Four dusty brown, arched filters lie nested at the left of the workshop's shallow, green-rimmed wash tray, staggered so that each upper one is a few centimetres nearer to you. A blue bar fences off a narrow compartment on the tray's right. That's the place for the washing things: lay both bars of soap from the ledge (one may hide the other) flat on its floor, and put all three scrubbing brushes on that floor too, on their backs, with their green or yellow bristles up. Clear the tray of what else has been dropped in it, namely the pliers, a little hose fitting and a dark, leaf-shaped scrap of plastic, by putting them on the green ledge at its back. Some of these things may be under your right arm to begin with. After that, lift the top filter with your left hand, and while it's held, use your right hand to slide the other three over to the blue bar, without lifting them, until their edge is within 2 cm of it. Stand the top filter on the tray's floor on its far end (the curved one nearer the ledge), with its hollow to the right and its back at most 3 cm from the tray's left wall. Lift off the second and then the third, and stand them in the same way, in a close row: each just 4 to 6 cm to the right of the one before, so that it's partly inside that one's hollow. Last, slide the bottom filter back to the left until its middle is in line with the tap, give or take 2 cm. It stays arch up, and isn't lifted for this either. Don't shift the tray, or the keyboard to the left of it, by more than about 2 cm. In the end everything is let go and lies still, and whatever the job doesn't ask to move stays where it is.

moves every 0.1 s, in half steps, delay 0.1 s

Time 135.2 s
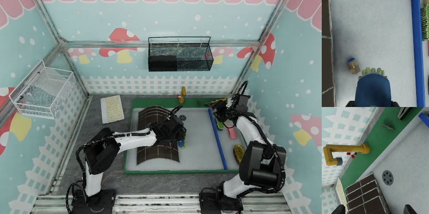C550 R576672388462558572550578462061 L533693358556572542580441495034

R414492443504458526500 L510384528507500419490
R412492443504458526500 L506380527507500419490
R412492441502458526500 L504376526509500418490
R415490441502458526500 L501372522509500420490
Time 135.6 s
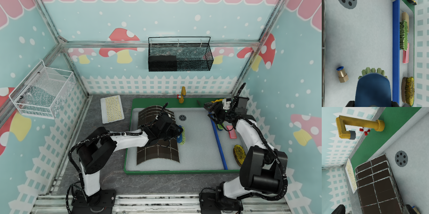C550 R565668381444551565547585474061 L530690364572554543559420502034

R417490440502458526500 L500368520511500420490
R417490438502458526500 L496364519511502420490
R419490438502458526500 L492364520513502417490
R419488436504458526500 L490370519511502420490
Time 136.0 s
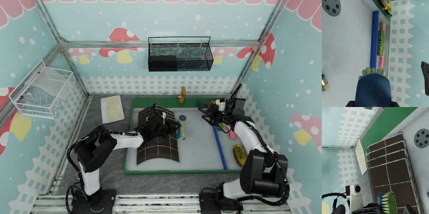C550 R556666376432545558542589482061 L528684367582536545538408505034

R421488437504458528500 L487380515512502422490
R442492449503466522500 L493406506510504441490
R447490454502470520500 L488418503509504447490
R452490459504472520500 L485420499509504449490
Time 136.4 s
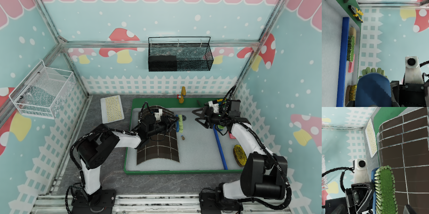C550 R548664370420537547536592488061 L527676372587513548511401506034

R449492456504470520500 L482422502510502451490
R459494464503476516500 L485434497510502461490
R467494468503478516500 L485438495510502463490
R469494470503480514500 L484438493511504467490
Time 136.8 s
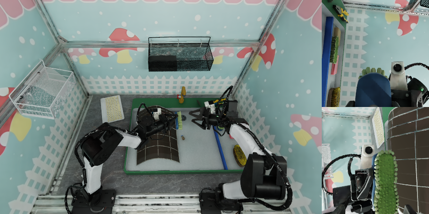C550 R542662367414533540532594493061 L526672374587500549496400507034

R469496470503482514500 L482444494509502467490
R468498468503482514500 L482448494510502471490
R471498469501482514500 L482448494510502471490
R473496471501482514500 L482450494511502473490
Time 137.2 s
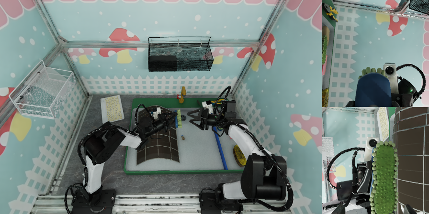C550 R539661365412529537530595496061 L525669375587492549487401507034

R474496473501482512500 L481450496509502474490
R478500474498486511500 L484452493509502477490
R483502477498488511500 L486454491510502479490
R488504480498490509500 L489456488511502483490
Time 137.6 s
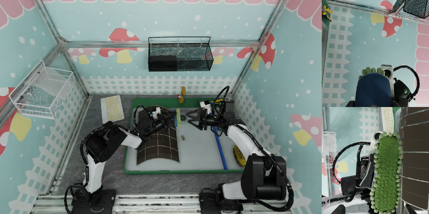C550 R537660364410527534528596498061 L524668376586487549481402508034

R489504480498490509500 L489458488511502485490
R489504480498490509500 L489460488512502487490
R489504480498490509500 L489460488512500487490
R490504484497492507500 L490464490512500487490
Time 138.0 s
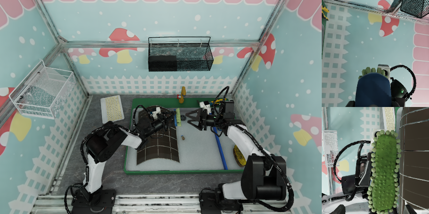C550 R537661362409525532526596498061 L524667375586484549478403507034

R494500489499494504500 L492470492508500490490
R497498495 L494474493507500492490
L495482497505500497490
L498488498
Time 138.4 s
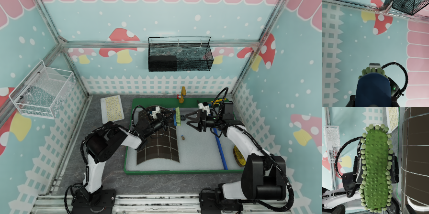C550 R536660361407524529524597498061 L523664374585480548475403504034

L498490498
L498492498
L498492500
L500492500
L500492498
L502492498
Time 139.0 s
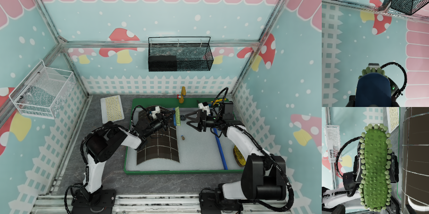C550 R536660361407523529524597498061 L523664374585479548474403504034

L502496498
L502500500
L502504500
L502504500
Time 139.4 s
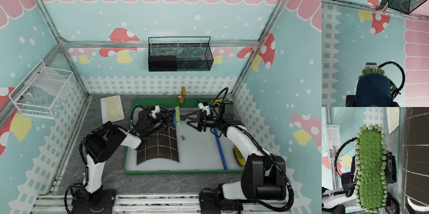C550 R536660361407523529524597499061 L523663374585478548474404503034

L502504500
L502504502
L502504502
hold
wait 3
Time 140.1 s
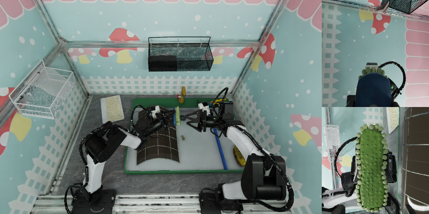C550 R536661361407524529524597498061 L523663374585479548474403503034

hold
R479506509500502500507
R462510514500502500507
R452512516
R467506519
R477504525
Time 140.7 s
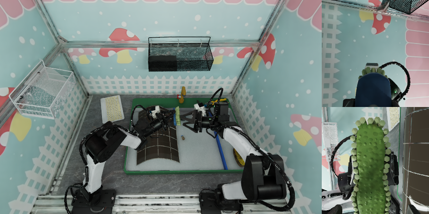C550 R530662361407524527525597499067 L523663374585479548474403503034

R479508525
R476514522
R478516519
R481514518
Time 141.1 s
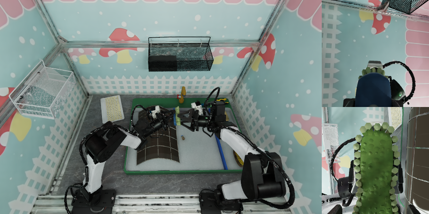C550 R526662363407524528525597499067 L523663374585479548474403503034

R483512518
R481512516
R483514516
R489512515
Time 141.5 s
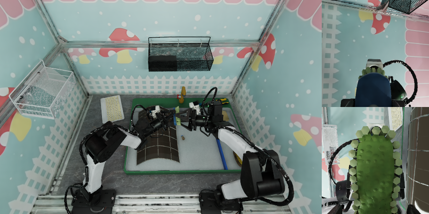C550 R524662364407524529525597500067 L523663374585479548474403503034

R494512511
R496510511
R496510509
R496510509
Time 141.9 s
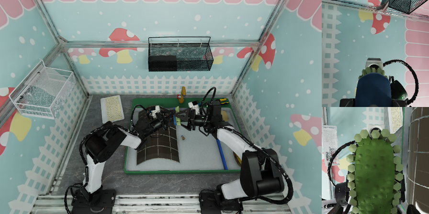C550 R523663364407524529525597499067 L523663374585479548474403503034

R495510507
R497510507
R499506504
hold
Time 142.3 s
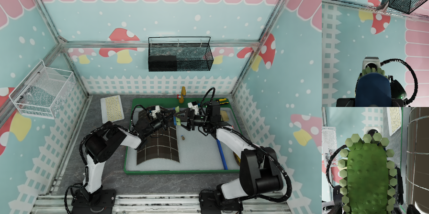C550 R523664365407524529524597498067 L523663374585479548474403503034

hold
hold
R500500498500498500493
R500500498500498500493
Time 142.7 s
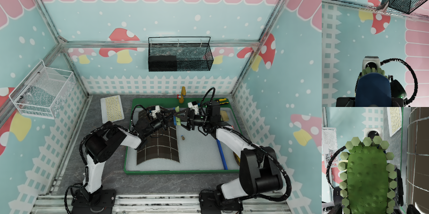C550 R523664365407524530524597498066 L523663374585479548474403503034

R500500500500500500486
R500500498500500500486
R500500498500498500486
R500500498500498500486
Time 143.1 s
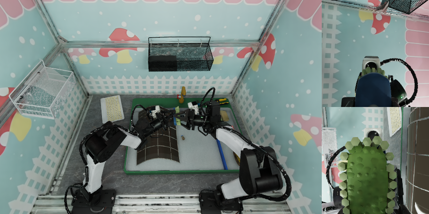C550 R523664365407523530524597499046 L523663374585479548475403503034

R500500498500500500486
R500500498500500500486 L498496498
R502500498500500500493 L498496500
R502500498500500500493 L498496498
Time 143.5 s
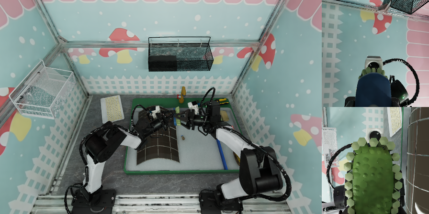C550 R523664365407523530524597499043 L523664374585480548475403504034

R500500498500500500493 L498496498
L498496498
L498496500
L498496500
L498496498
L498496498
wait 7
L500498500500500498531
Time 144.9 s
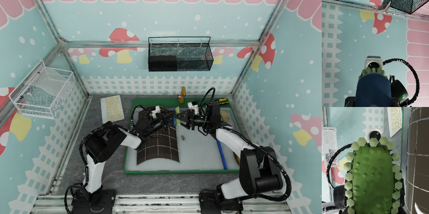C550 R523664365407523530524597499043 L523664374585480548475403503034

L500496500500500498531
L500502500498500500521
R501492504 L503516503493500506500
R501492504 L503516503493500506500
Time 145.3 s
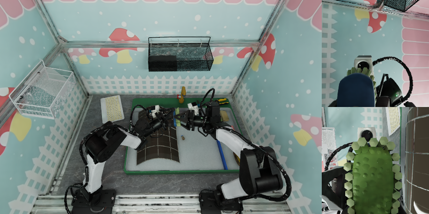C550 R523665365408524529524597497043 L522661374585476547472404501064

R501492504 L503516503493500506500
R501492504 L503516503495500505500
R526488496504498499490 L477522489495500507500
R549484489503498497490 L453526473495500507500
R562478484503498497490 L437526463497500507500
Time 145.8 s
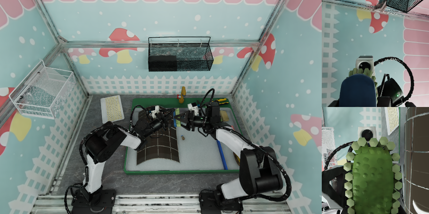C550 R524666364408525529525597496043 L521664373585479548474403503064

R572484484507496486490 L444498461509502514500
R570498483509492476490 L460474458519504522500
R571518480505490466490 L474468455524506536500
R575538476500490461490 L482480457524506546500
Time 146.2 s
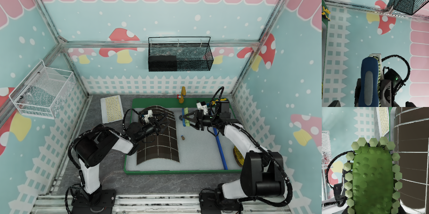C550 R536664364411532532533594498043 L512665368586485549482402502064

R578558475495492456490 L485504460520506555500
R580566474492492453490 L486528464516504562500
R580562474494492452490 L484540465512504567500
R581556478496492452490 L484544463512504567500
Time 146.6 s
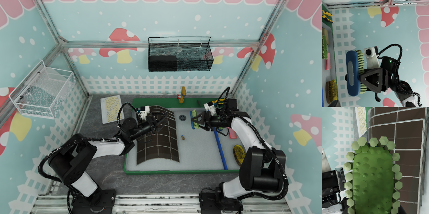C550 R548669363419550531552586499043 L509657362588496547501401489064

R584554480496494452490 L485540460512504567500
R584554482494494452490 L486530464516504564500
R586552483494494452490 L486518464518504564500
R587552485494494454490 L482516465517502562500
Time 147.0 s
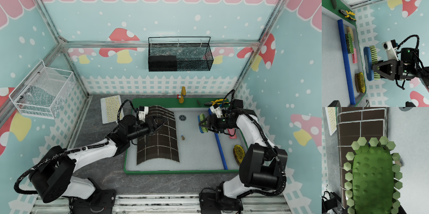C550 R560676361432567530570571499043 L507659357587518546528406483064

R589552487494496454490 L478516466518500564500
R589550487494496454490 L476518464518500564500
R590550489494496452490 L472516467518500564500
R590550489494496452490 L468514468518500564500
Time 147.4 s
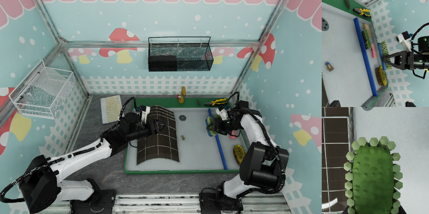C550 R574682359452582530586551500043 L505658350579538548554420473064

R592552488494496452490 L467512468520500563500
R594554490494498452490 L466510466520500563500
R596558487494498452490 L462508467520498563500
R596560487492498453490 L461506470522498563500
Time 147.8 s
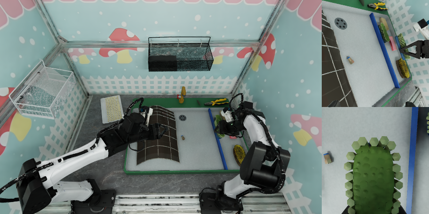C550 R585687359469590530595532500043 L503657345570551550570437467064

R594562488492498455490 L459502470522498563500
R590562491495498456490 L457502472522498563500
R572576493494498464490 L456502475521496561500
R554582494494498473490 L459508480519496557500
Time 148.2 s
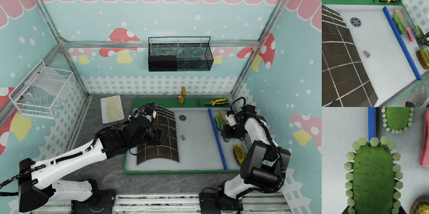C550 R599695357491595528600510500043 L501654339555562556583463459064

R538576498496498482490 L463516488515496552500
R527566502497500488490 L466516493512496545500
R521554504500500492490 L468512495510496539500
R517548504 L474508495509496533500
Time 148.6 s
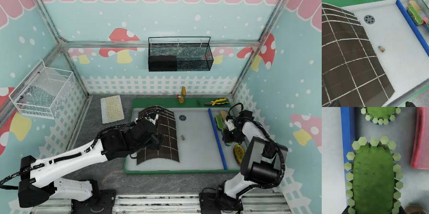C550 R602705356496596527600503502043 L497654336542568560589481458064

R512546499 L479506496508498527500
R510542498 L483506498507498523500
R509538496 L483504498507498521500
R509536494 L487502499506500519500
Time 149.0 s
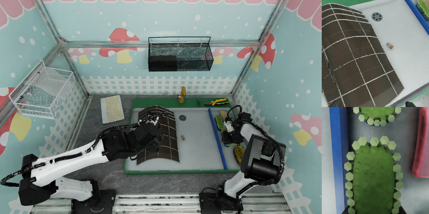C550 R602709357497596528600502502043 L496655335537570562590489459064

R509536494 L487500499506500519500
R508536492 L489502498506500519500
R507532492494502499490 L489502498506500517500
R506526490494502499490 L492504500505500513500
